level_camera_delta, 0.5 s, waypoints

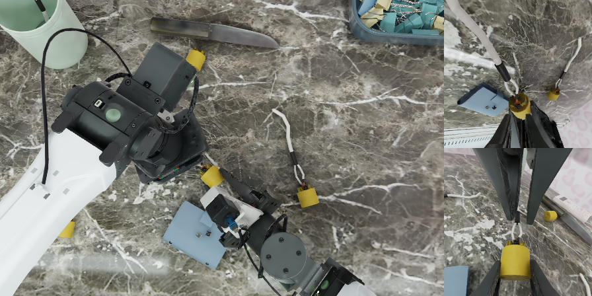R 10 683 54, -61 35 71, 67 -24 70, 31. L -29 644 86, 37 92 -8, 84 -30 44, 18. Camera 768, 2 99 16, 100 -2 0

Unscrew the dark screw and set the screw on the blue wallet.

R500500500500500500469 L507517496500499500499
